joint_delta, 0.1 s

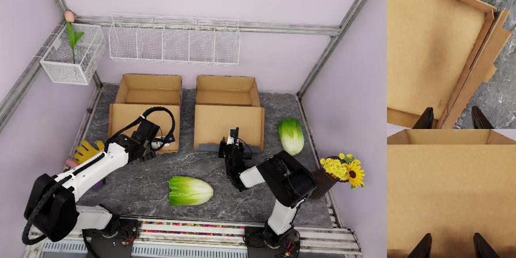R joints 34 105 29 52 32 13, 389 -151 66, 94 -1 -34, 0 -100 1, 50. L joints -28 76 52 -37 -17 45, 304 196 123, 53 3 -85, -79 -35 -51, 45. Camera -118 4 908, 55 1 -83, 5 -100 2

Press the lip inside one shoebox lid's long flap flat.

R488541508525476498499 L550431431515533694501
